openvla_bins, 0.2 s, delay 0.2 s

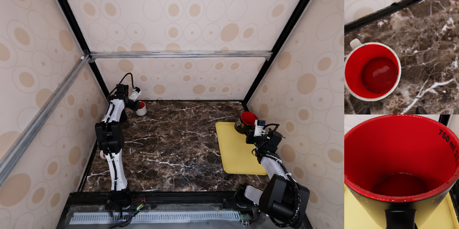R 471 100 863, 3 -44 90, 100 5 -2, 14. L -242 -65 1004, 31 5 95, 87 38 -31, 38. Camera 885, 1 -63 -77

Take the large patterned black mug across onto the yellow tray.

128 130 129 126 129 129 0 128 128 128 128 128 128 105
